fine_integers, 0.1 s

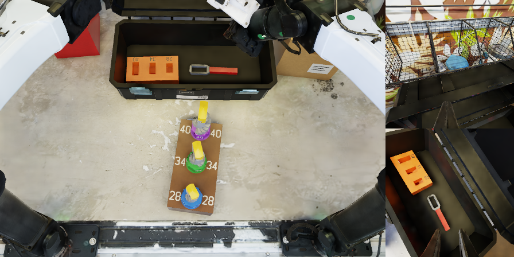R 426 -92 206, 48 44 -76, 83 -50 24, 20. L 522 102 354, 93 -29 -24, -30 -96 1, 0. Camera 4 9 721, 35 -2 -94, -1 -100 2
42585,-9163,20579,-24045,-14896,-10382,1979,52166,10198,35447,23082,-3445,18079,0

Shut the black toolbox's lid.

44259,-10458,28508,-25009,-9954,-13832,1466,55430,11317,34967,23552,-2671,18252,0
